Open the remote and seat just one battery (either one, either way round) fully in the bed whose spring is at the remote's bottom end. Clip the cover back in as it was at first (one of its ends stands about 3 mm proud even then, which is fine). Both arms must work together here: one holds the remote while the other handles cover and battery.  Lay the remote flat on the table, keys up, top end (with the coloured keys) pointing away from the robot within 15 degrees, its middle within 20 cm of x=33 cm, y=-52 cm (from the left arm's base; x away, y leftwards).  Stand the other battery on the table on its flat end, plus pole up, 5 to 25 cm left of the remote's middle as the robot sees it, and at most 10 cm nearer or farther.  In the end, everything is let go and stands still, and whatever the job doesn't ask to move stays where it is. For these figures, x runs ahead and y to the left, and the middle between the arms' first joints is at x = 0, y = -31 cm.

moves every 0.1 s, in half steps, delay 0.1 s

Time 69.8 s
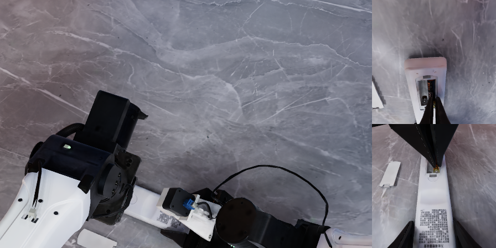C571 R493692276424559528538505592048 L475687286505599512536487592005

L488510498
L488510498
L488510498
L488510498
L488510498
L488510498
L488510498
L488510498
L488510498
L488510498
L485510499
L483510501
L478508501
L480500504
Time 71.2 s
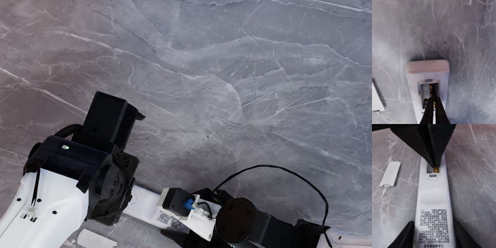C571 R493692276424559528538505592048 L473689286505599511536488593005

L481496506
L479496506
L485496506
L491496503
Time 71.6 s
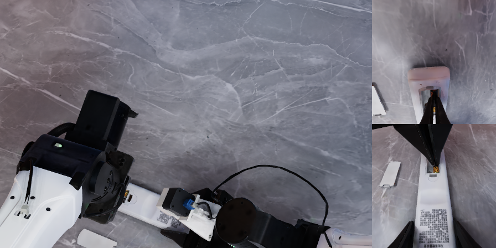C571 R493692276424559528538505592048 L472689287505599511535488593005

L493496502
L493496502
L493496502
L494496500
L495496503
L495496503
L495496503
L497496503
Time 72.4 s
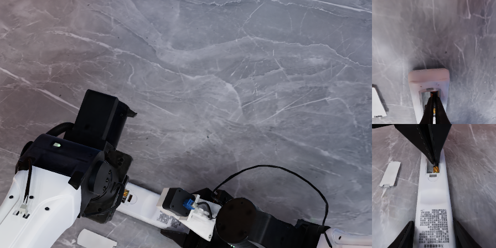C571 R493692276424559528538505592048 L471689287504599512536488593005

L499496502
L502496501
L504496501
L506496502
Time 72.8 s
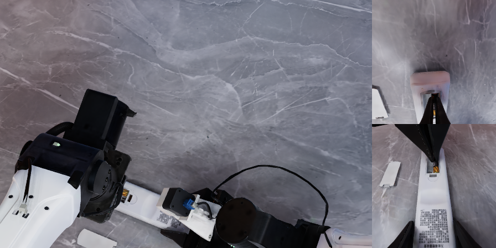C571 R493692276424559528538505592048 L470688287502599512536489593005

L506498502
L506498502
L506498502
L506498502
L506484502
L504468501
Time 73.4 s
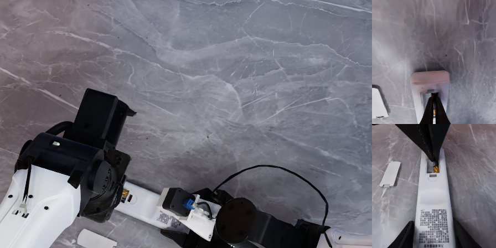C571 R493692276424559528538505592048 L470688287502599512536488593005

L503438497
L499414491
L484416465496500499500
L470424439492500497500
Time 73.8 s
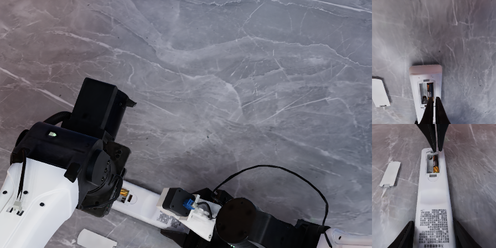C571 R493692276424559528538505592048 L470681288502599511536489593005

L466440432492500499500
L462466420487500500500
L465488416485502501500
L468498424487502502500
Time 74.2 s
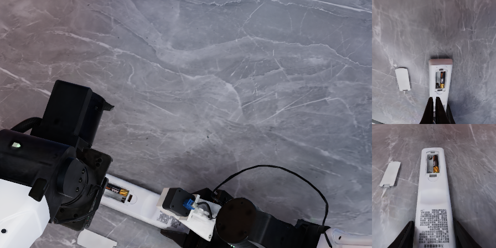C571 R493692276424559528538505592048 L464674279502600507534493594005

L479510444489502501537
L489516463494502500537
L494520473496504499520
L499520483
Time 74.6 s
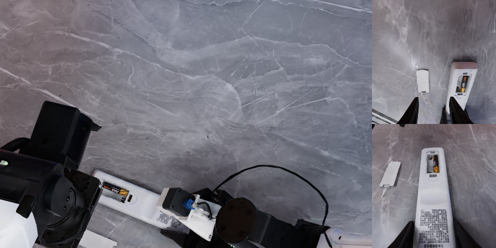C571 R493692276424559528538505592048 L461677272500600501535499594041

L501518492501502498500
L502516494
L502518494
L501520492
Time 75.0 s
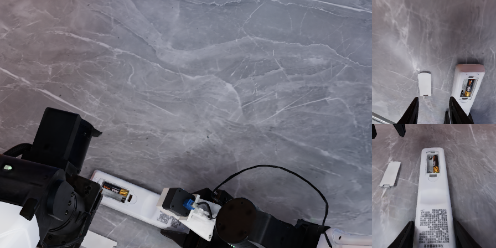C571 R493692276424559528538505592048 L461679272500600501535499594041

L501522490496500499500
L501524490
L501522490
L499518489
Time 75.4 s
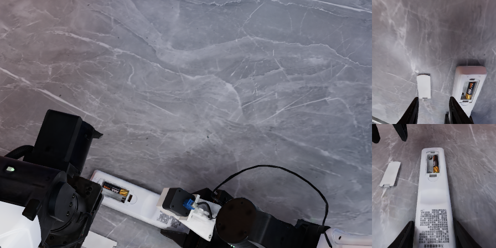C571 R493692276424559528538505592048 L461681272501600502535498594041

L499514489
L500512487
L500512487
L500512487
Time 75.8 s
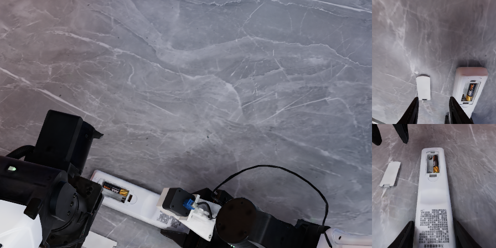C571 R493692276424559528538505592048 L461681273501600501535499594041

L499508489
L501504496
hold
hold
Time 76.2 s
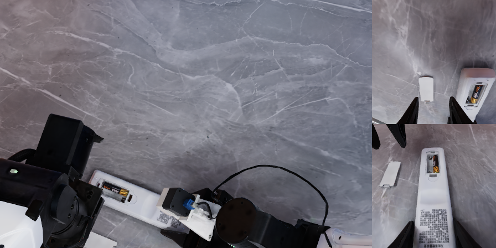C571 R493692276424559528538505592048 L461683271501600500535500594041

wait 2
L501506484
L503514467500502500500
L504524470
L506522489
L509518511511502497500
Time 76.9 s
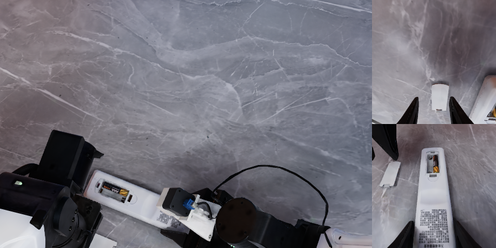C571 R493692276424559528538505592048 L460689265500600495535505594041

L511522516511502497500
L510518514509502499500
L509516511507502498500
L508510507
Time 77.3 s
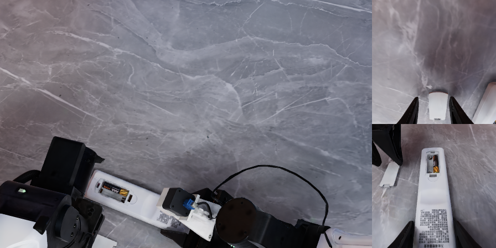C571 R493692276424559528538505592048 L460691267501600499535501594041

L507506504
L508502503
L506502502
L506502500
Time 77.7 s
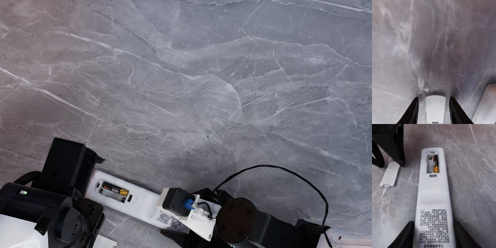C571 R493692276424559528538505592048 L461692267501600500535499594041

L506500500
L504500499
hold
L502500501500500500476
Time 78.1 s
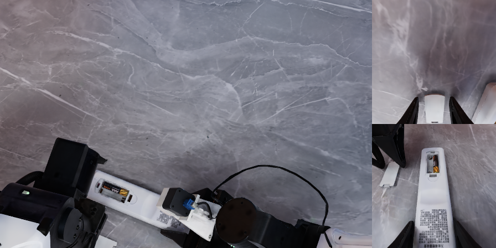C571 R493692276424559528538505592048 L461693267501600500536499593041

L500500500500500500476
L500500500500500500487
L500500500500498500494
L500500500500498500494
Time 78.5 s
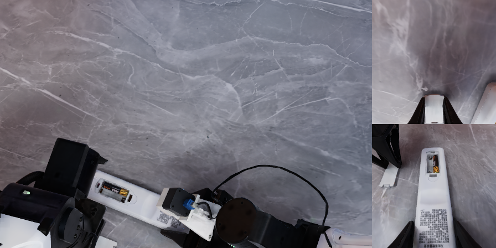C571 R493692276424559528538505592048 L461693267501600500536500593024

L500500500500498500494
L500480500500500500504
L500462500
L500422500
L501386504
L503368516504498499500
L503370518506498502500
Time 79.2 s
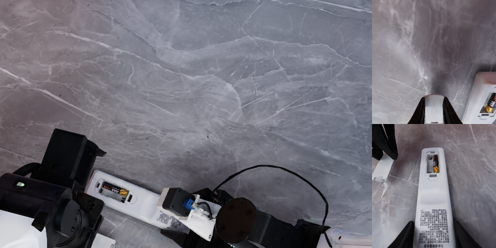C571 R493692276424559528538505592048 L462682269501600500536499593024

L501408534504496506500
L501442547503494509500
L500470544501492509500
L499494554500492513500
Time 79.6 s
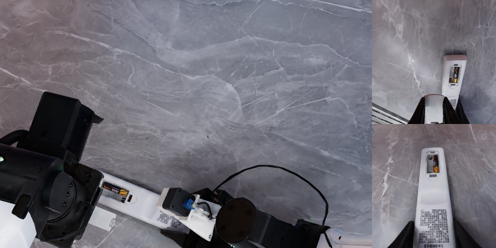C571 R493692276424559528538505592048 L464670278501600505535495593024

L499502554502490513500
L499496554504492512500
L499506540505494510500
L496514526503496509500
